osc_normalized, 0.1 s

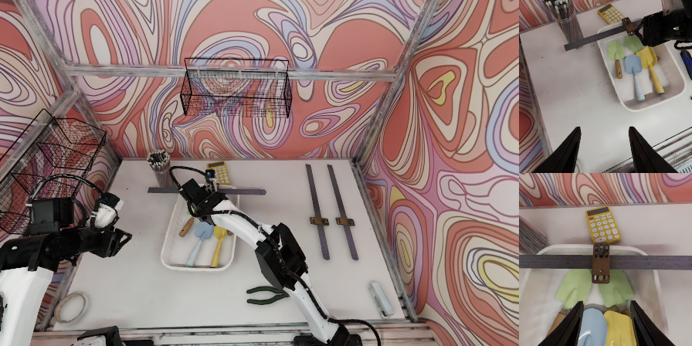R 457 60 125, 70 0 -71, -1 -100 0, 57. L 258 288 256, 56 -24 -79, -38 -92 1, 59. Camera -77 -74 910, 64 -4 -76, -3 -100 3

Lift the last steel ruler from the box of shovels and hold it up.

[0.001, 0.009, -0.004, 0.001, -0.002, -0.003, -0.23, 0.000, 0.000, 0.000, 0.000, 0.000, 0.000, -0.30]
